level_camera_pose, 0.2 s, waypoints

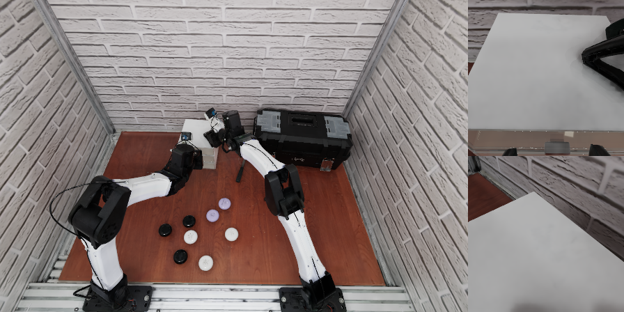R -92 727 718, -63 46 62, 70 -2 71, 43. L -156 740 618, 7 41 91, 100 -5 -5, 46. Camera 884, 1 78 63, 100 -1 0
R477682429437546562570498571043 L461685405507541591600495495046

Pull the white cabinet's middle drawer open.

R477683429437548561570499572043 L461695398506549587600500493045
